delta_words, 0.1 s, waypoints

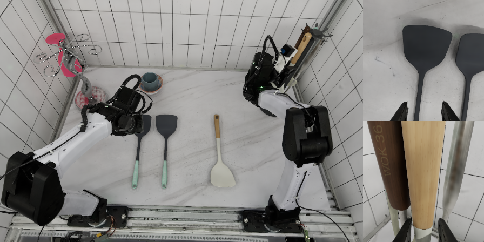R 428 579 620, 90 1 43, 43 -1 -90, 26. L -165 721 429, 4 91 41, 99 -10 13, 35. Camera 850, 2 84 54, 100 -2 0

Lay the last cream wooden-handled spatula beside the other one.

R right 1 away 1 tipaway 0 close 1 L left 1 up 3 away 2 tipaway 2 open 1
